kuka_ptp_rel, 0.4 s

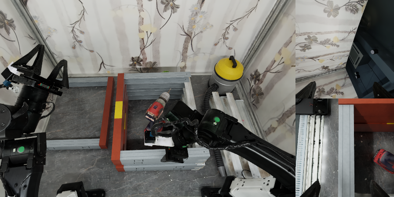R joints 54 76 80 -69 -17 -33, 132 -36 253, -1 49 -87, 100 2 -1, 73. L joints 7 49 64 12 25 -106, 279 265 558, 85 -33 40, -36 18 91, 84. Camera -81 20 876, 57 -1 -82, -2 -100 -1

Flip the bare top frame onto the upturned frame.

R: PTP_REL {A1 1.14, A2 0.49, A3 -5.58, A4 6.21, A5 0.78, A6 1.15}
R: GRIP(73.9)
L: PTP_REL {A1 0.09, A2 0.01, A3 -0.06, A4 0.06, A5 0.09, A6 -0.01}
L: GRIP(84.2)
